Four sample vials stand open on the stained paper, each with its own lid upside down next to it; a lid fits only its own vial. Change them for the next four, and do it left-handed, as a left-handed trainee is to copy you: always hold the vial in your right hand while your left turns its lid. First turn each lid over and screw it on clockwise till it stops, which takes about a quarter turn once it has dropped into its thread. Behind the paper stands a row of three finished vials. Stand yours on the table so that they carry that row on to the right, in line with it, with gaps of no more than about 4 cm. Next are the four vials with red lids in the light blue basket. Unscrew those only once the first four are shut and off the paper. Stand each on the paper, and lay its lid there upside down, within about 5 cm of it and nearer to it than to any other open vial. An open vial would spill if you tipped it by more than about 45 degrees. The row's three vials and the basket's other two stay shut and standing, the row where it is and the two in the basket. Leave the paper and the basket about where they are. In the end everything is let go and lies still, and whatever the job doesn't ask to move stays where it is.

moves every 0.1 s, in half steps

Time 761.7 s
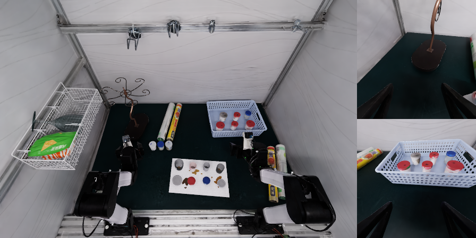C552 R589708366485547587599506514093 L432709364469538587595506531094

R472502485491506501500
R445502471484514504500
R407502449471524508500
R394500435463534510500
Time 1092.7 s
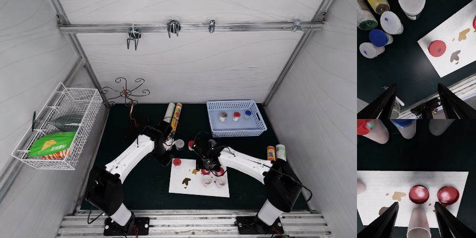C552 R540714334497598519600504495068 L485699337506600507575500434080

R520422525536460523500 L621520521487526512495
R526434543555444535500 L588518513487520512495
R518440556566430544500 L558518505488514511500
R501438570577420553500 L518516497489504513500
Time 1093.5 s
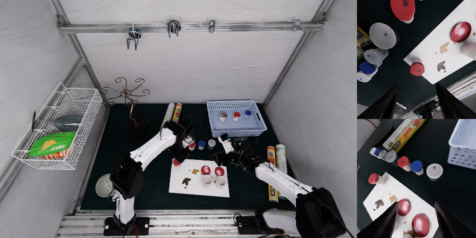C552 R555704349443566549579529553068 L502700340503600502566500425074

R468392562606398562500 L493516497495498506500
R473396549606400562500 L493514497495498506500
R481394536605402560500 L496508501
R482394520595416550500 L496504501
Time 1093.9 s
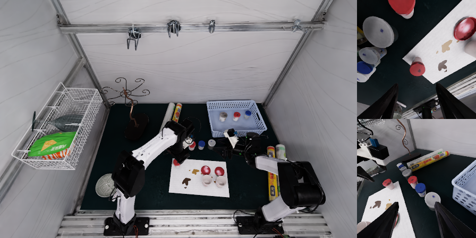C552 R555700361412527539546523586068 L502702340500600500566500425074

R486392508584432538500
R485406489565452522500
R489430481544468513500
R492454481527478507500
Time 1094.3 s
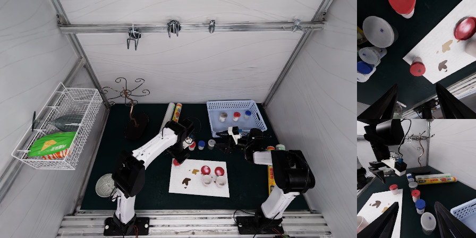C552 R553690362404507526526503597068 L502702340500600500566500425074

R496470488517486503500
R497480492511490502500
R499484496508492501500
R499486496507494503500
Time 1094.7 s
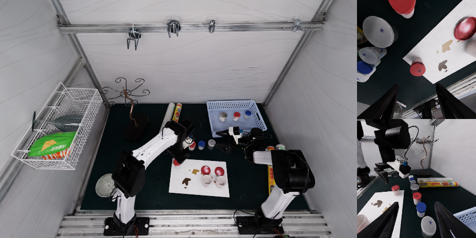C552 R553688361402505522522498598068 L502702340500600500566500425074

R500492497
hold
hold
R501504502
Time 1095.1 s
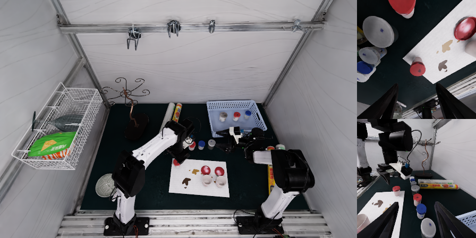C552 R553687361402503520520497598068 L502702340500600500566500425074

hold
hold
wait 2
L502516499
L502534499
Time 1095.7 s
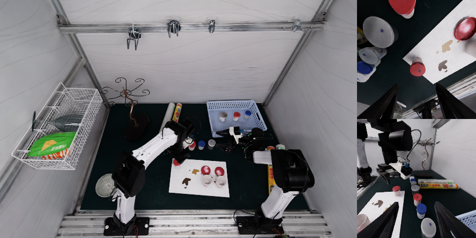C552 R553687361402503520520497598068 L502702340500600500566500425074

L500554500
L500566500
L502560503
L505554506
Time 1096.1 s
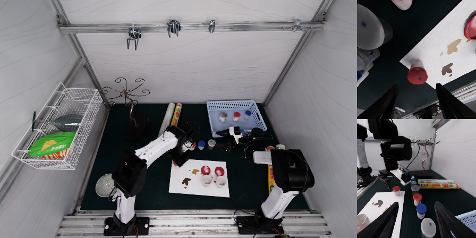C552 R553687361402503520520497598068 L501710339500600499566499425074

L506542508
L506536505
L504526502
L500522500
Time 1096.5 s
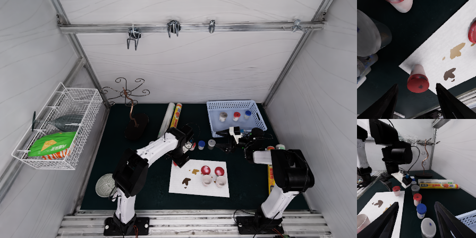C552 R553687361402503520520497598068 L502713340501600501566500425074

L499518498
L498518497
L496516495
L496516495
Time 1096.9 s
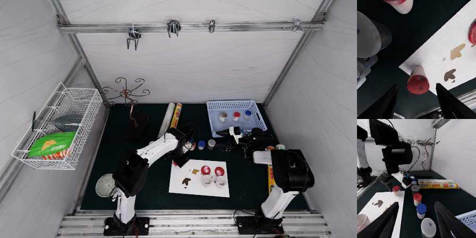C552 R553687361402503520520497598068 L502714340501600501566500425074

L496514495
L498510497
L499504498
hold
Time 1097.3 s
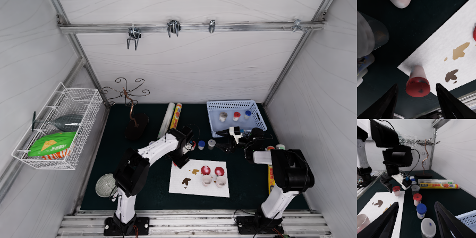C552 R553687361402503520520497598068 L502715340500600500566500425074

hold
hold
L500500500500500500461
L500500500500500500461
L500500500500500500479
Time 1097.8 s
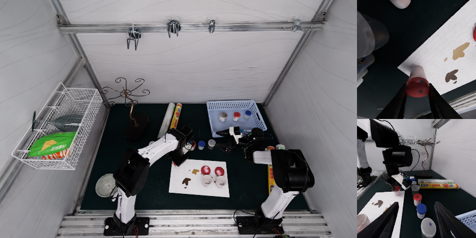C552 R553687361402503520520497598068 L502715340500600500566500425042

L500500500500500500494
L500500500500500500494
L500500500500500500494
R470502497501496502500 L500474500500500500504
R443504492502490503500 L500448500
R403506486503482508500 L498408501
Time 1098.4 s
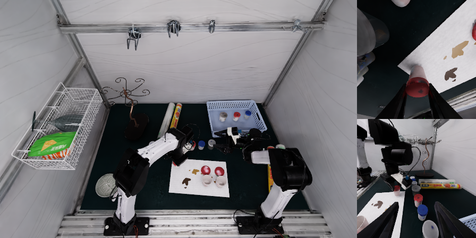C552 R548689360402503518518499598068 L502713340500600499566500425042

R374502479507476510500 L500376503502500496500
R364492482512476513506 L489372513507512483500
R363480488517478517506 L474378516511526470500
R368474491518480519506 L458390535519544447500
